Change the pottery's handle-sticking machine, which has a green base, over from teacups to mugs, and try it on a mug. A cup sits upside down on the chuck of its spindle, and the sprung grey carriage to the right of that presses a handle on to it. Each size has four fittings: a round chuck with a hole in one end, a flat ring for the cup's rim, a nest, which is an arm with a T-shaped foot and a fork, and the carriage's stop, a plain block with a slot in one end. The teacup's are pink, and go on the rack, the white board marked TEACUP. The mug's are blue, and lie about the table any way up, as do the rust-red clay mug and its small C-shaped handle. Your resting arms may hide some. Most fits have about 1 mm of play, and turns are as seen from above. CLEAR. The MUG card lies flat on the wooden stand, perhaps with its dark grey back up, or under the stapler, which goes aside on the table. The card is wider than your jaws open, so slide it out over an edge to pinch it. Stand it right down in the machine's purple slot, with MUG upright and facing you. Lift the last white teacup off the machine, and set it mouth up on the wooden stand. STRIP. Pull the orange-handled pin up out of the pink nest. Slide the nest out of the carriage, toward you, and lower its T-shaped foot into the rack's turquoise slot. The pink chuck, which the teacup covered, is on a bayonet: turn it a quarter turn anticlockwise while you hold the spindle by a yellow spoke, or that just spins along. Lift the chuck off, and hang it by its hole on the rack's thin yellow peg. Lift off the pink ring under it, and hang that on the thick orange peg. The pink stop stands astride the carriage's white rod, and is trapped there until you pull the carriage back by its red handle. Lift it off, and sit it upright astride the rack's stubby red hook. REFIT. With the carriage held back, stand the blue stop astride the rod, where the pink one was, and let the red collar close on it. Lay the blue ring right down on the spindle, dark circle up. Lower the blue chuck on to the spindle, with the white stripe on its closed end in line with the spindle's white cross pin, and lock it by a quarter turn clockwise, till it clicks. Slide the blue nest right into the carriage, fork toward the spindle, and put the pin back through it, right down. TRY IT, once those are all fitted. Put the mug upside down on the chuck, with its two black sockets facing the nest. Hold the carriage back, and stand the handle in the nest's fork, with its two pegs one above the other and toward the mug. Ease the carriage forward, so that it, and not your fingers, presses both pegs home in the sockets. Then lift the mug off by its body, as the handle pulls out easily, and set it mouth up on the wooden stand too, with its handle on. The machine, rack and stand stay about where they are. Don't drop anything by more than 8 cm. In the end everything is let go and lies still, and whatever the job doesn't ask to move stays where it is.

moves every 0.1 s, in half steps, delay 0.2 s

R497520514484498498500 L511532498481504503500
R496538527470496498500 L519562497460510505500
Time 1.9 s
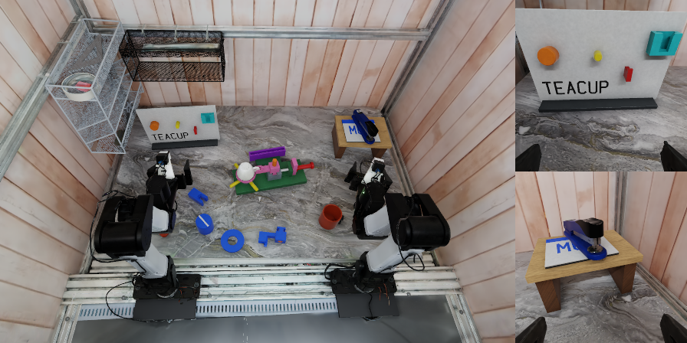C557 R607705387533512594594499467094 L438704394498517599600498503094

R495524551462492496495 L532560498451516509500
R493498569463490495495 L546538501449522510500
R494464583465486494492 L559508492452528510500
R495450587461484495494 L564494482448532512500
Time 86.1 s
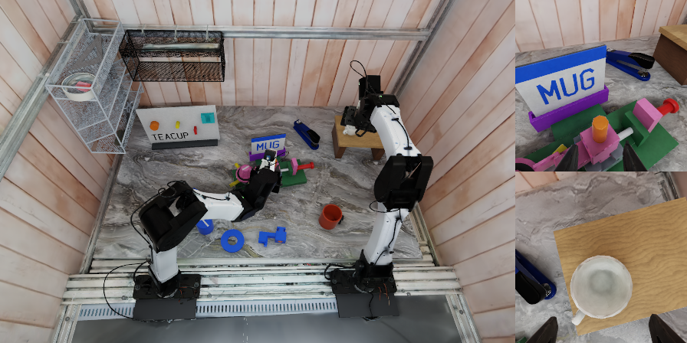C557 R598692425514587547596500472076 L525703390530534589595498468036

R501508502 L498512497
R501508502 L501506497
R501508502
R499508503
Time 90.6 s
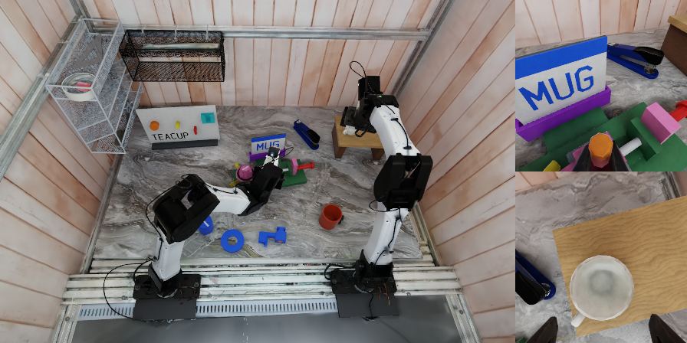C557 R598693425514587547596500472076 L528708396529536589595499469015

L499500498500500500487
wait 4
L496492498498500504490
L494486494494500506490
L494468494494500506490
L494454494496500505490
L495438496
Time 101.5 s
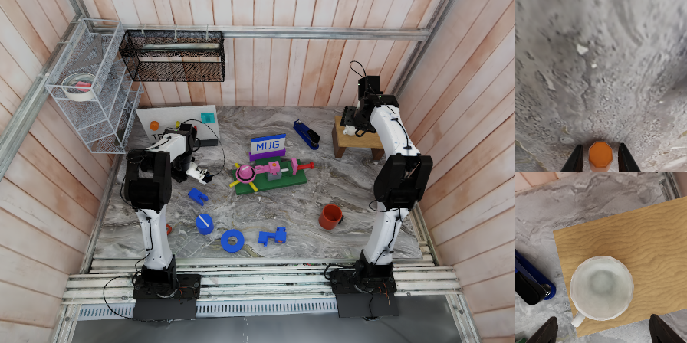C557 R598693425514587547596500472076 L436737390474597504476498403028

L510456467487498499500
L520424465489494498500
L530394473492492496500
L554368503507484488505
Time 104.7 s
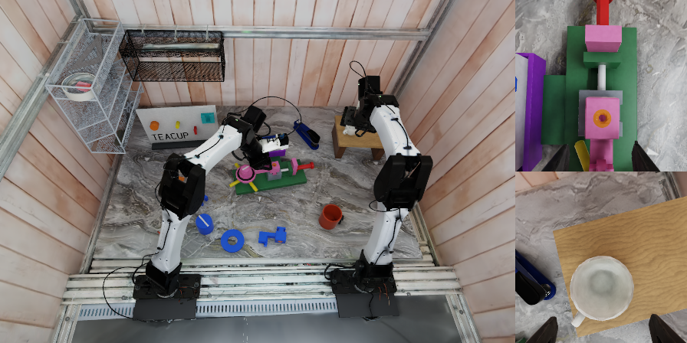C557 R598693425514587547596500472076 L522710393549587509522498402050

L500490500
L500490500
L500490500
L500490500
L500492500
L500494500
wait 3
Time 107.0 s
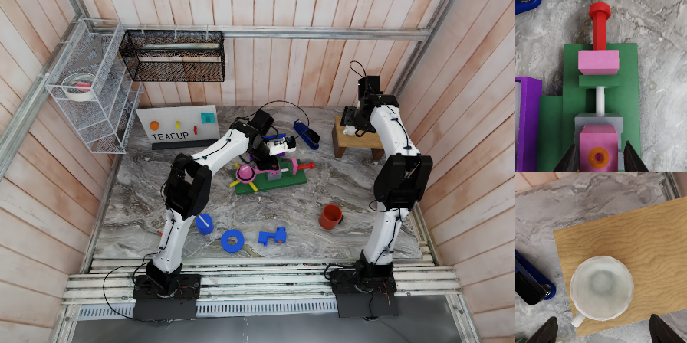C557 R598693425514587547596500472076 L529713393551585512520501402037

L498544497496498508500
L502528484
L503512476
L506498477
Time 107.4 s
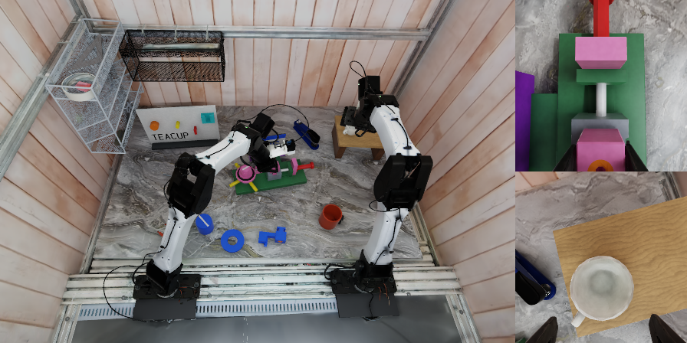C557 R598693425514587547596500472076 L528720393548587510521499402037

L505490478
L501490473
L502490467
L502486467
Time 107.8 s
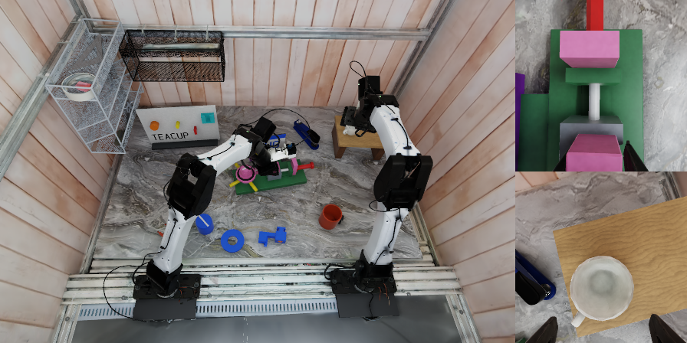C557 R598693425514587547596500472076 L529721392548587511521501402037

L504482473
L503482479
L503482483
L503482483
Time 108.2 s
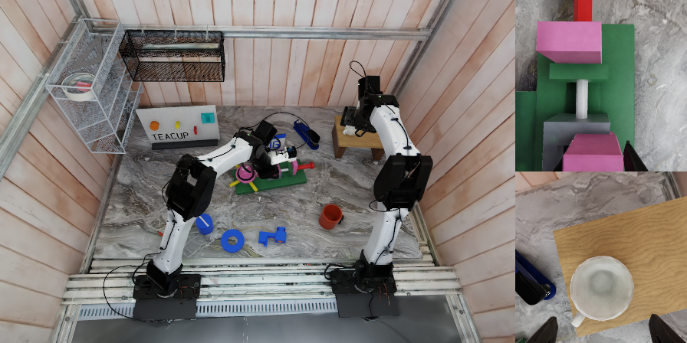C557 R598693425514587547596500472076 L529722389547588511521501402037

L503482483
L503480483
L503482486
L502482492
L499484498
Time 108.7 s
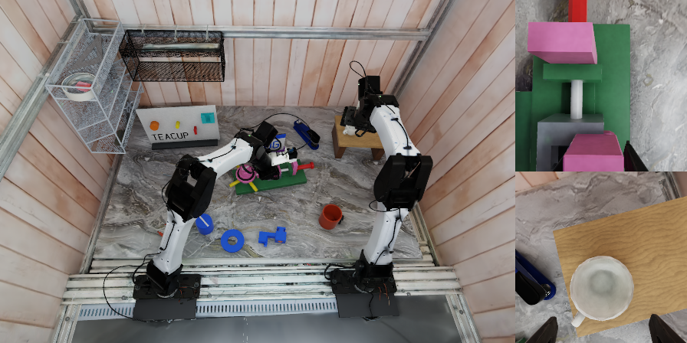C557 R598693425514587547596500472076 L530722388546588510521500402037

L498486501
L498490504
L498494504
hold
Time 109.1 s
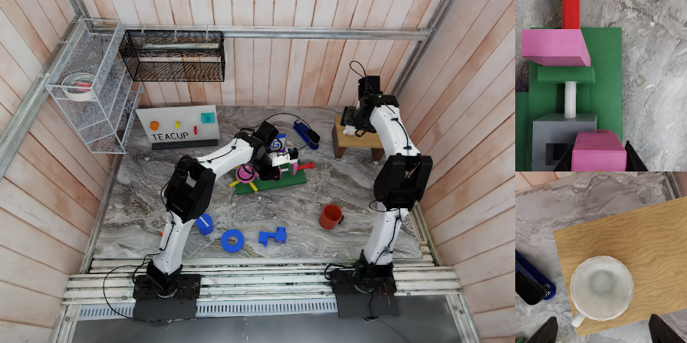C557 R598693425514587547596500472076 L530720387547588510520500402037

hold
hold
L501500502502500499464
L501500502502500499464
L501500502502500499471
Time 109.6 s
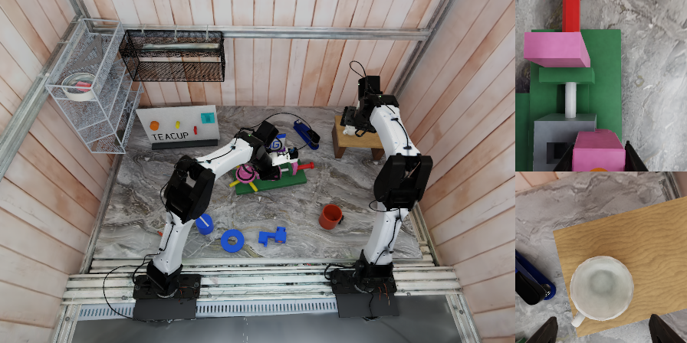C557 R598693425514587547596500472076 L530720387547588510520500402034

L501500502502500499471
L501500502502500499471
L503500493
L505500485
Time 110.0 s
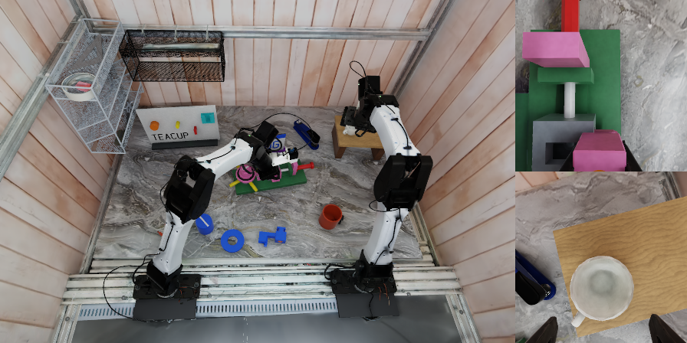C557 R598693425514587547596500472076 L530720386548587510520500402030

L504500481
L503500479
L504500481
L507498486
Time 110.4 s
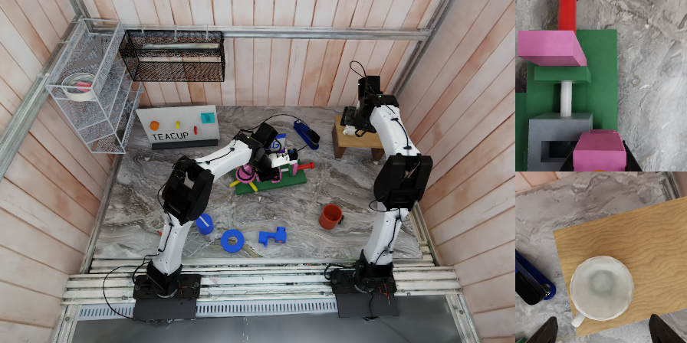C557 R598693425514587547596500472076 L530720385548587510520500402030

L508492487
L509488492
L509488499506498498490
L508488504506498498490
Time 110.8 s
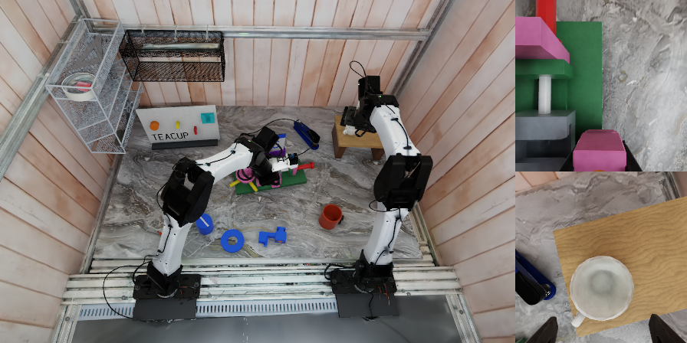C557 R598693425514587547596500472076 L530721381547588508520498402030

L505492508506498498490
L504492509506498501490
L504492509506498501490
L504492509507498500490
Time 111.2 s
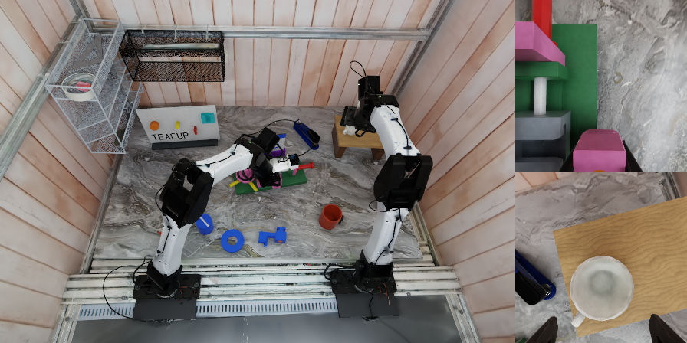C557 R598693425514587547596500472076 L530720380548588508520498402030

L505492508
L504492507
L503494505
L501496504
hold
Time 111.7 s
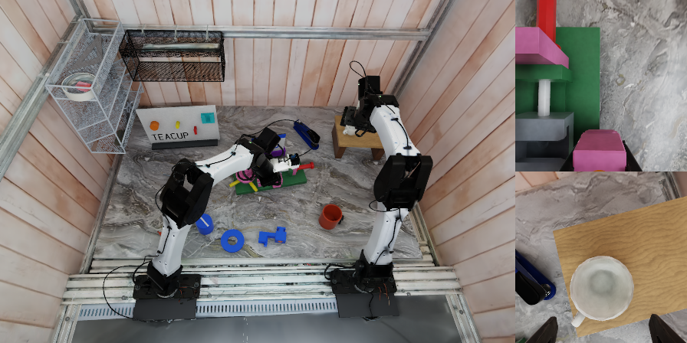C557 R598693425514587547596500472076 L531720381547587510521500402030

hold
hold
L487482502498486504490
L472462501497474507490
L457418514504452499490
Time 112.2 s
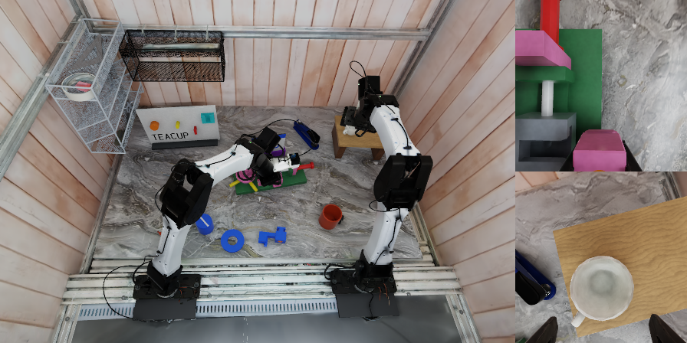C557 R598693425514587547596500472076 L531719381547587511522501402030

L448382527513436494490
L431370545520414482490
L420378560524400475490
L409416577523390466490
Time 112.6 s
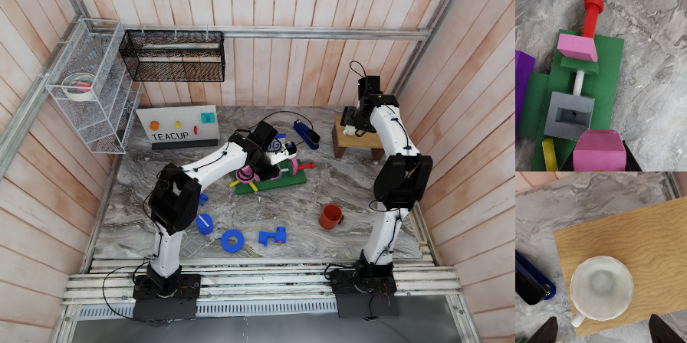C557 R598693425514587547596500472076 L526701385546584530546506412030

L407442595523384459490
L407464609524382449490
L409468613528384441490
L409464610534388432490
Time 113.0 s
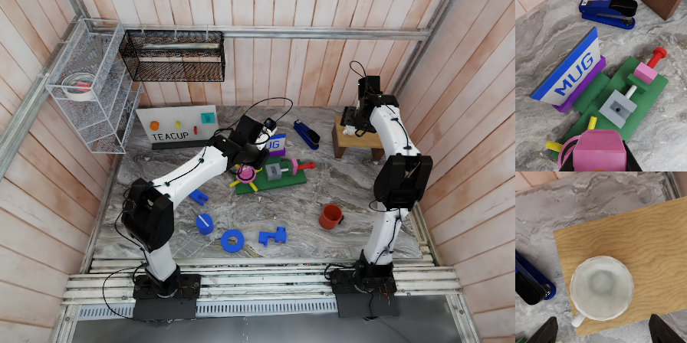C557 R598693425514587547596500472076 L514689393537573557581504441030

L409456605543390426490
L407450599548394420490
L404446594553396417490
L400448585555402413490
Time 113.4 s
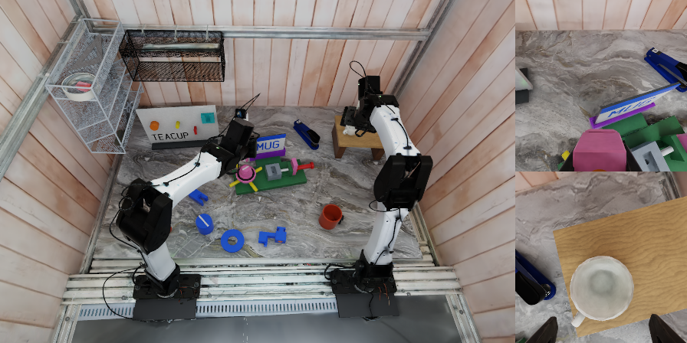C557 R598693425514587547596500472076 L499687409515555582598479496030

L399458579557404412490
L400478570557410412490
L400496563557414412490
L402504555560420413490
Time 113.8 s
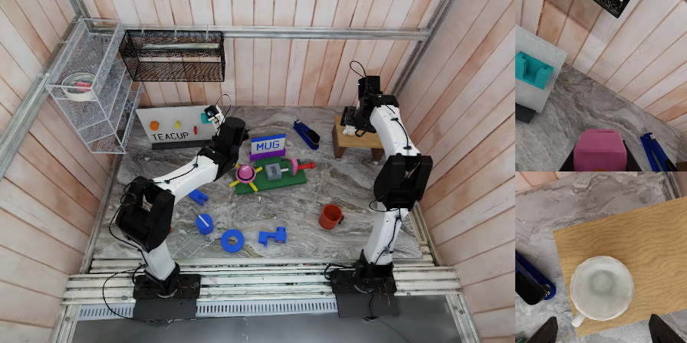C557 R598693425514587547596500472076 L486678419495533594579444524030

L405504548562424412490
L414504547563430418490
L425502549564436422490
L445498551558448435490
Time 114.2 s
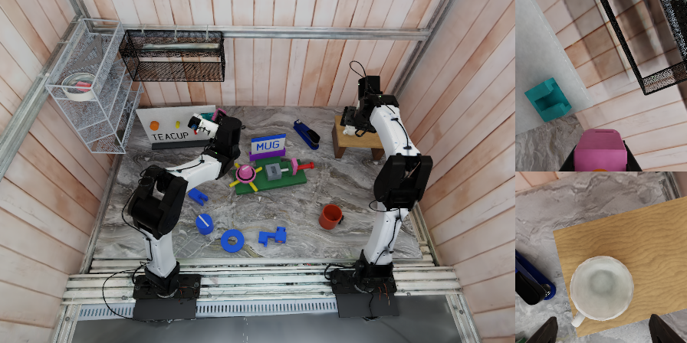C557 R598693425514587547596500472076 L471678427469516594539412528030

L459502546551458447490
L470528531533470466490
L480556520517480482490
L485560510504488492490
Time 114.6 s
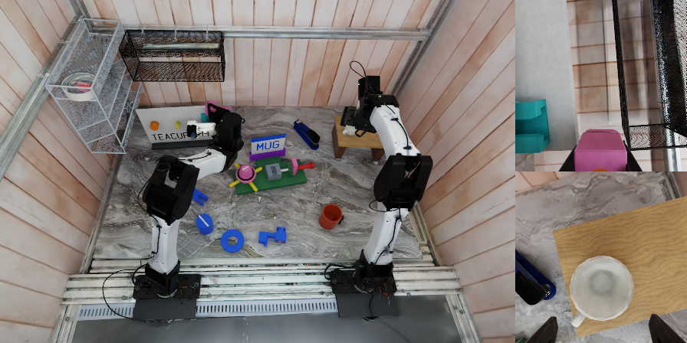C557 R598693425514587547596500472076 L464677433450504587505400508030

L488548508501492497490
L489534505500492500490
L489530505498494501490
L489534505497494502490
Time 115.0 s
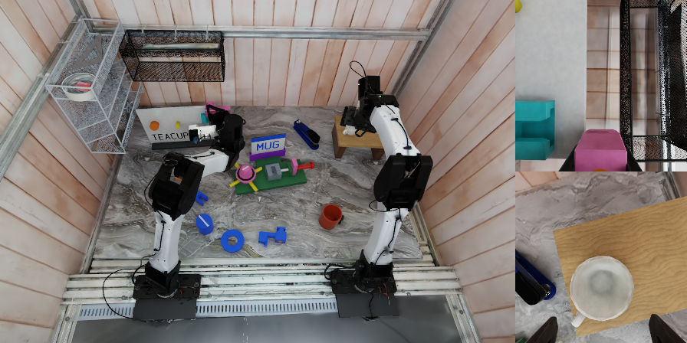C557 R598693425514587547596500472076 L463680434447502584499400502030

L490536507495494503490
L492534505495496503490
L495524503495496503490
L498508501
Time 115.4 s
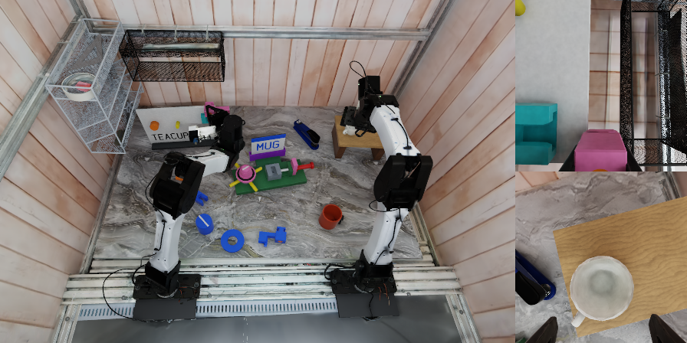C557 R598693425514587547596500472076 L462683434445503583499400502030

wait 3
L493502497
L488504493
L488504493501500502490
L486508490
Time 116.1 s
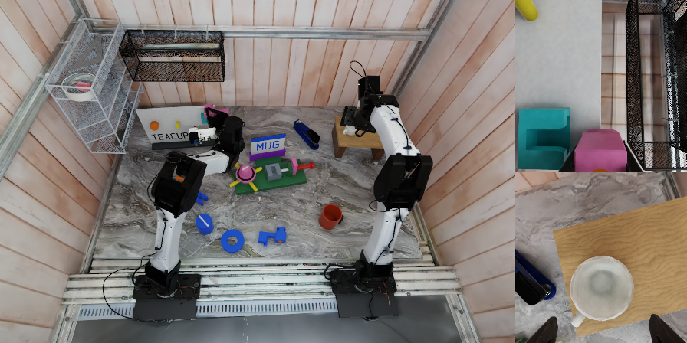C557 R598693425514587547596500472076 L461684434444503583499400503030

L488508489501500502490
L496506491
L500508493
L501510494
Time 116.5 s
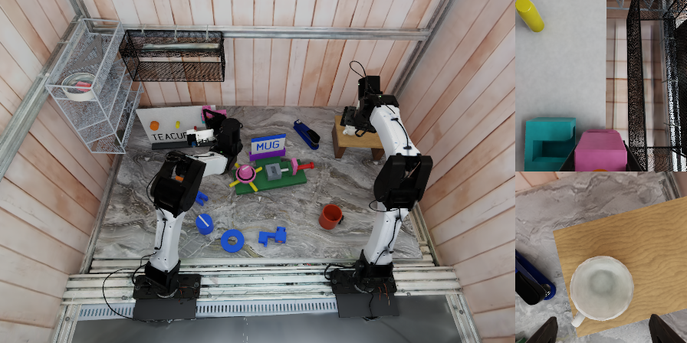C557 R598693425514587547596500472076 L459686433443502582499400502030

L501514494
L501516494
L501514494
L501512494
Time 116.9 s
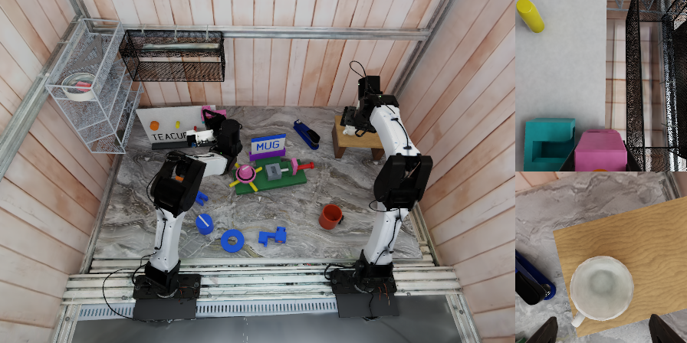C557 R598693425514587547596500472076 L459686433443501582498400500030

L502510496
L502510496
L502510496
L503506498
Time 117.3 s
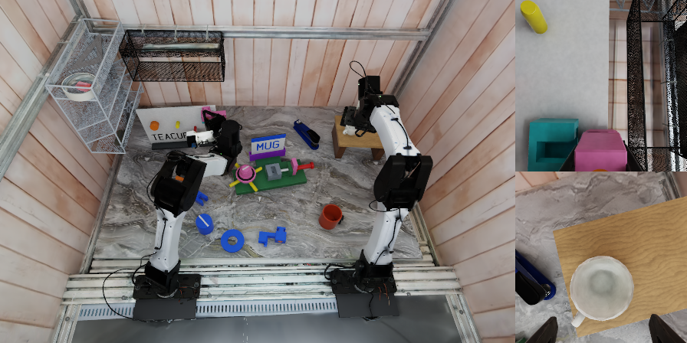C557 R598693425514587547596500472076 L459687433443501582499400501030

hold
hold
hold
L503502501
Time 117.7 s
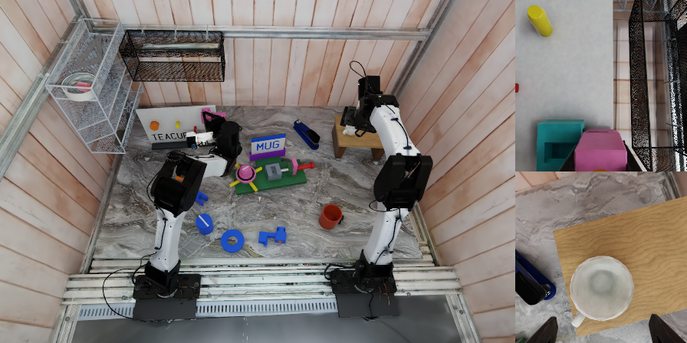C557 R598693425514587547596500472076 L458688432443502582500400502030

L503506501
L501510502
L503514501
L503516501
L503516501
L500514500
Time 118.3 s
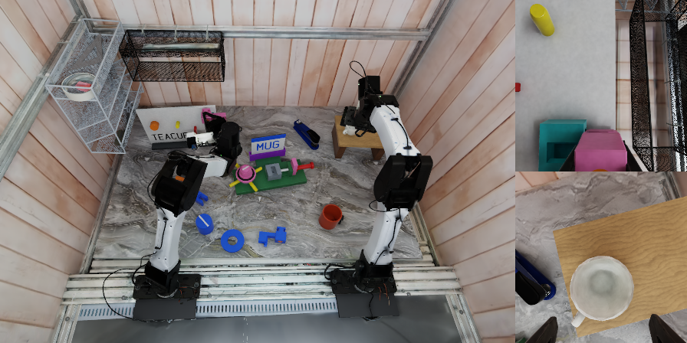C557 R598693425514587547596500472076 L458688433443501582499400501030

L500514500
L500514500
L500514500
L500514500
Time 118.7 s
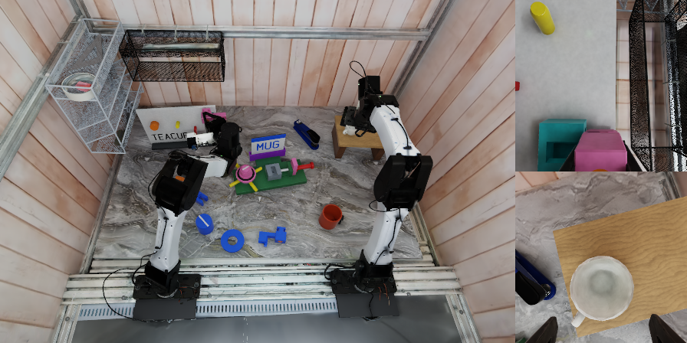C557 R598693425514587547596500472076 L458688433443501582499400500030

L500514500
L500514500
L500514500495498503490
L500514500495498503490
L500512500495500503490
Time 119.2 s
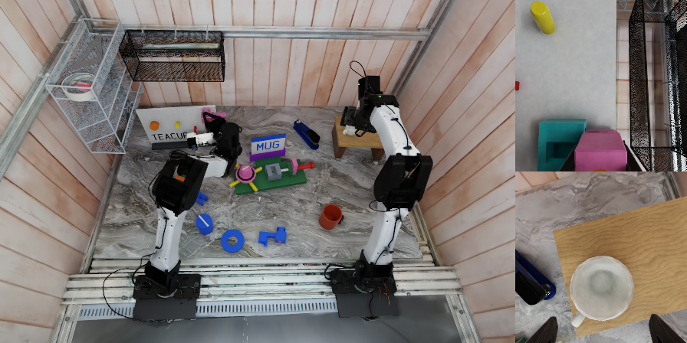C557 R598693425514587547596500472076 L458688433443500582499400500030

L500512500495500503490
L500512500494500502490
L500512500494500502490
L500512500494500502490
L500512500494500502490
L500510500
L501512494
L502514489
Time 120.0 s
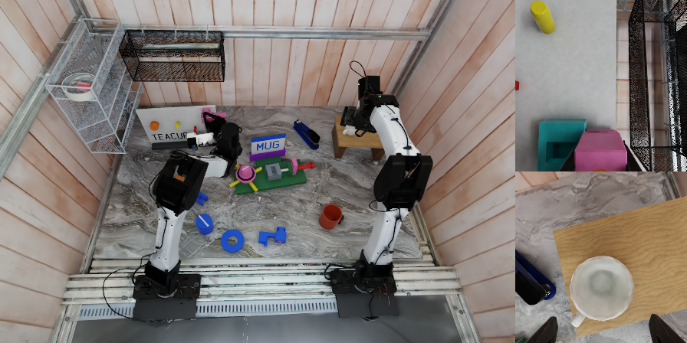C557 R598693425514587547596500472076 L459689433443501582499400500030

L501496490
L500484493509498496490
L496482498509496496490
L493482504509496496490
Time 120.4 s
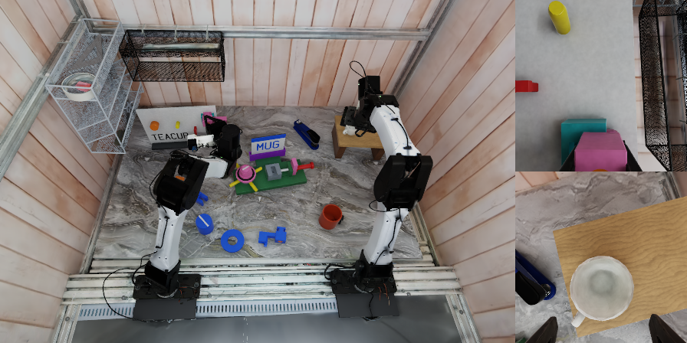C557 R598693425514587547596500472076 L459693433444504583502400506030

L496482501509496496490
L499482496509498496490
L502480496509498496490
L498482497509496496490
L498482497509496496490
L498480497509498496490
L498480497509498496490
L498482497508498497490
L498482497508498497490
L498482497508498497490
L498482497508498497490
L498482497508498497490
L499482498508498497490
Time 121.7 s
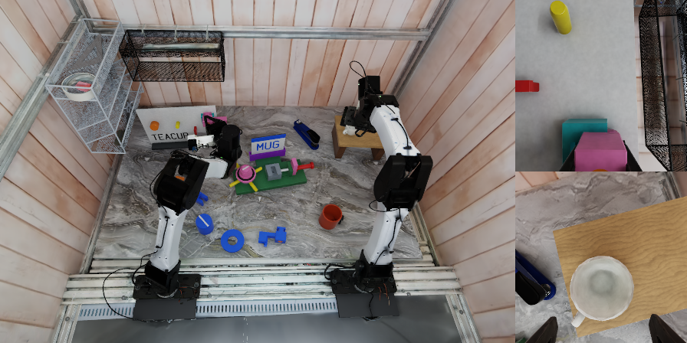C557 R598693425514587547596500472076 L459693433444504583502400506030

L499482498506498498490
L499482498506498498490
L499484498505498497490
L499484498505498497490
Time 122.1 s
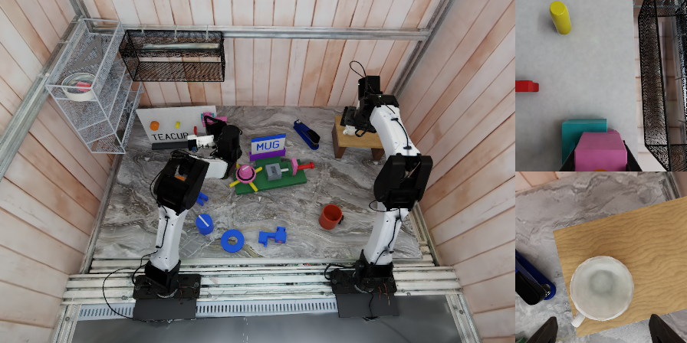C557 R598693425514587547596500472076 L459693433444503583502400505030

L499486498505498497490
L499486498
L499488498
L500488500
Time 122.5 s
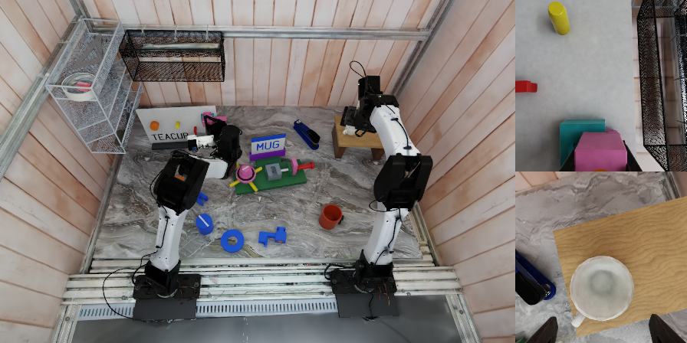C557 R598693425514587547596500472076 L459693433444503582502400505030

L500488500
L498488501
L500488500
L500488500
L500488500
L500490500
L499494498501500497490
L498498497498500494490
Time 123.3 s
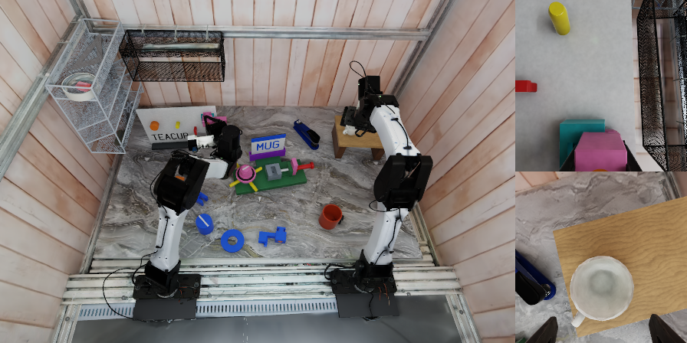C557 R598693425514587547596500472076 L459693433443503582501400504030

L499504496
L499510496
L498514497
L499520498494502502490
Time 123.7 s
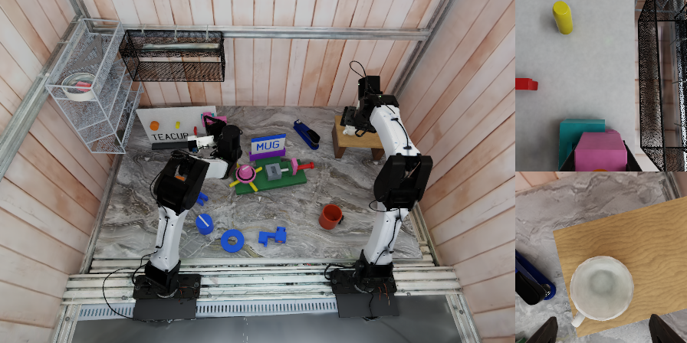C557 R598693425514587547596500472076 L459693432443503582498400502030

L499526498493502504490
L499530498493502504490
L499530498493502504490
L499532498492502505490
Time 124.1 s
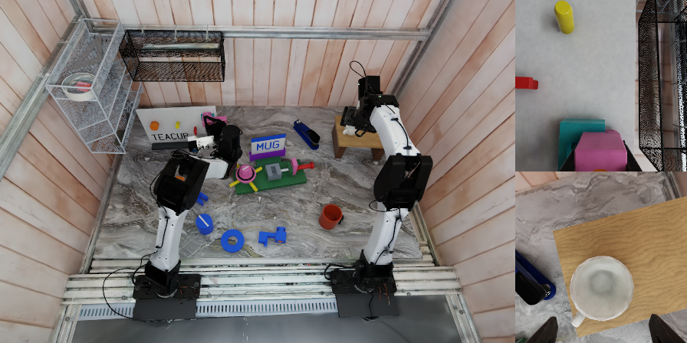C557 R598693425514587547596500472076 L459693432443503582497400501030

L499532498492502505490
L499532498492502505490
L499532498492502505490
L499532498492502505490
L499532498491502504490
L499530498491502504490
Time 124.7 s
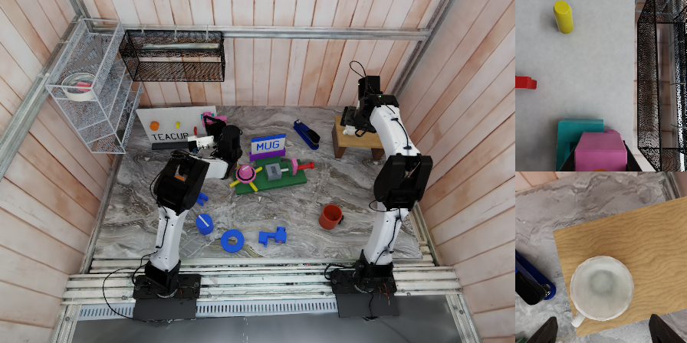C557 R598693425514587547596500472076 L459692432443502582497400501030

L500530500491500504490
L500530500491500504490
L502532503491502504490
L505532504491506504490
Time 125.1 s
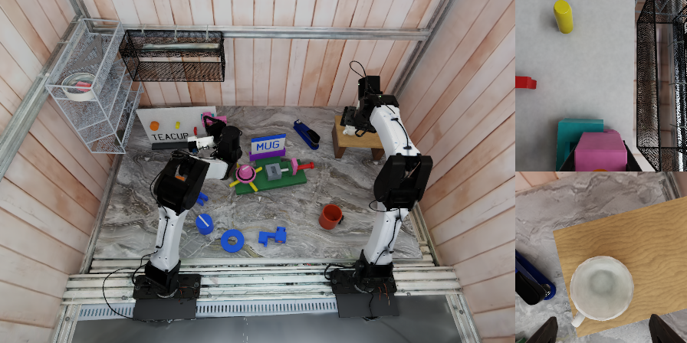C557 R598693425514587547596500472076 L459693432443502582497400500030

L505536504489506505490
L506540506488506503490
L505544504486504504490
L505548504483506504490
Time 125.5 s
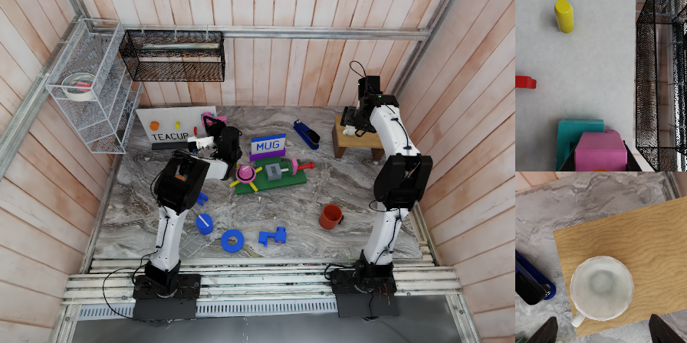C557 R598693425514587547596500472076 L459693432443501582496400499030

L505548504483506504490
L505548504483506504490
L506548506483506504490
L505548504483506504490
L505548504483506504490
L506548506483506504490
L507546503484506505490
L507546503483506507490
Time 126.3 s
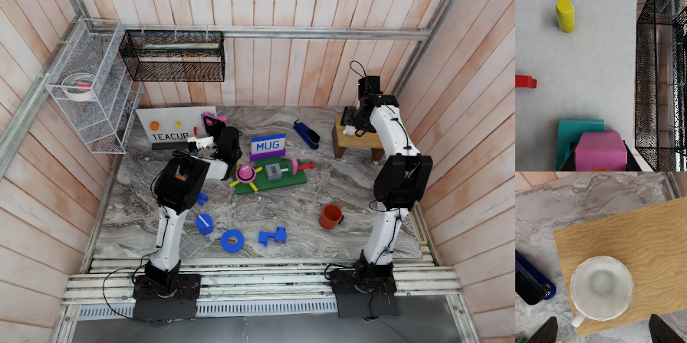C557 R598693425514587547596500472076 L458693432443501582495400498030

L505540504484506508490
L502532503483506511490
L501528502484508513490
L501522502484508515490
L503514501489508512490
L502500503494506509490
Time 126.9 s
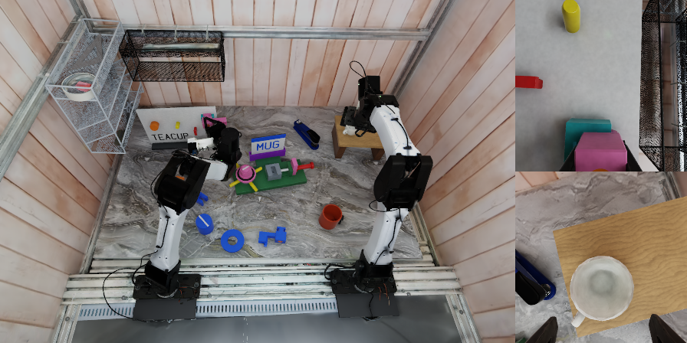C557 R598693425514587547596500472076 L459695432445502583497400501030

L504504502494506506490
L504508502494504506490
L505508504494504506490
L504506502494504506490
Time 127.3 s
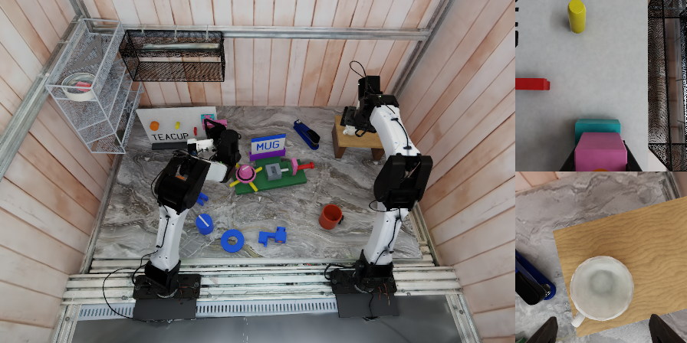C557 R598693425514587547596500472076 L459696432446502584498400502030

L502506503494504506490
L502506503494504506490
L502506503494504506490
L505506504493504504490
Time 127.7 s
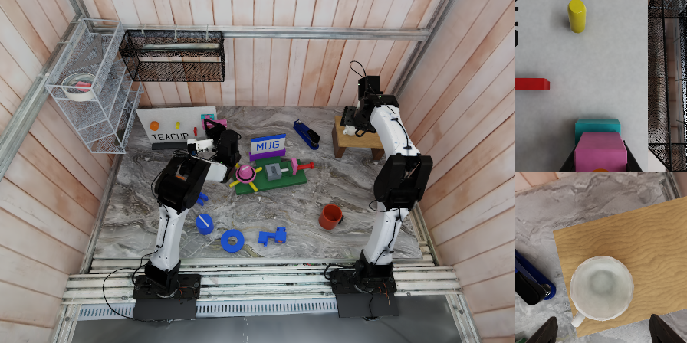C557 R598693425514587547596500472076 L459696432446502584499400502030

L505506504495502503490
L504506502495502503490
L504506502495502503490
L502506503495502503490
L502506503
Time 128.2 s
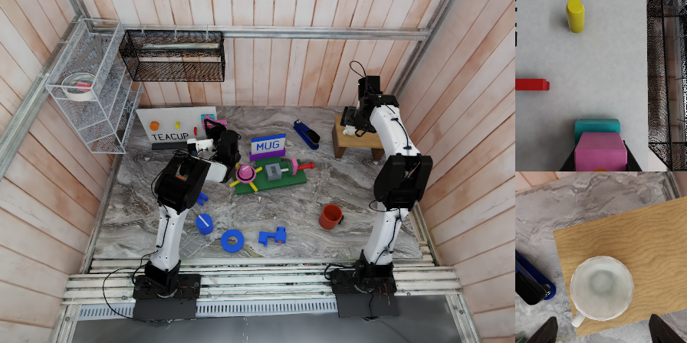C557 R598693425514587547596500472076 L459696432446502584500400502030

L502506503
L504504502
L501504502497502502522
L501504502497502502522
L501504502498502501519
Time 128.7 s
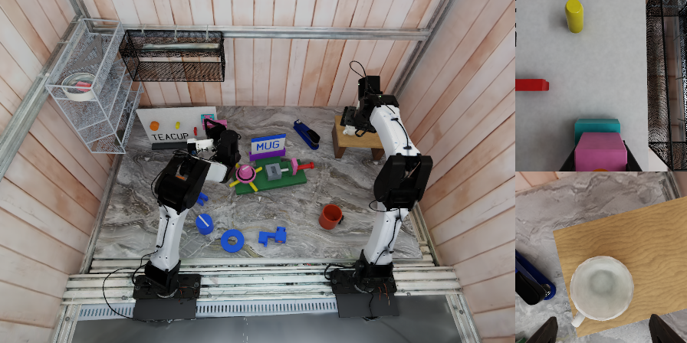C557 R598693425514587547596500472076 L459696432446502584500400503031

L501488502507500496500
L501486502507500496500
L501488502507500496500
R488488493509498506496 L503480491508498495500
R477474487518496512500 L504474481510494493500
R450464456525492520491 L514474460508494495500
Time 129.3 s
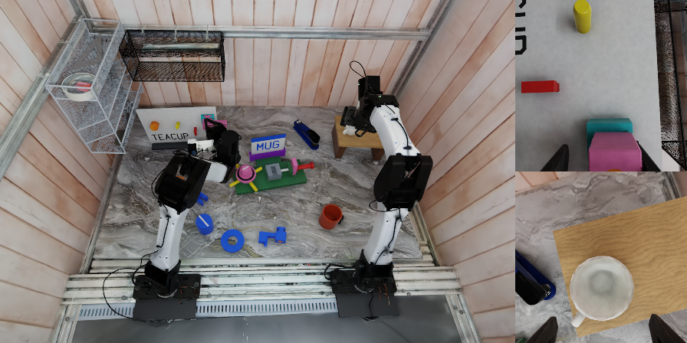C557 R598693425514587547596500472075 L459698432446505584503400507051

R425442437534490526491 L525476440507494496500
R388438425543484532491 L547486422494502509500
R362446425546478537491 L560494417482508519500
R346472429543474544491 L550480424466518539500
